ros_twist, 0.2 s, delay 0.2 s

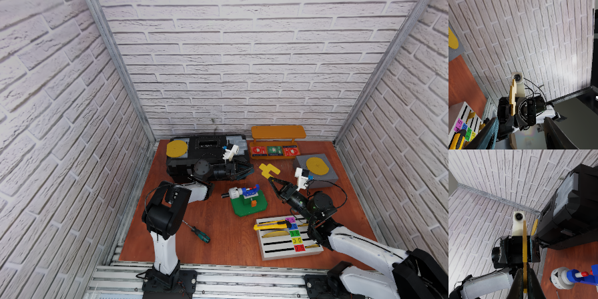R 303 -78 261, 70 71 8, 29 -18 -94, 3. L 347 3 274, 1 -98 18, -30 16 94, 48. Camera -91 82 894, 65 3 -76, 3 -100 -2

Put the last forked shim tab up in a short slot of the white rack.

right_twist: {linear: {x: 0.005, y: 0.000, z: -0.010}, angular: {x: -0.02, y: 0.04, z: -0.03}}
right_gripper: {position: 0.000}
left_twist: {linear: {x: 0.006, y: -0.005, z: -0.002}, angular: {x: -0.01, y: 0.00, z: -0.01}}
left_gripper: {position: 0.049}
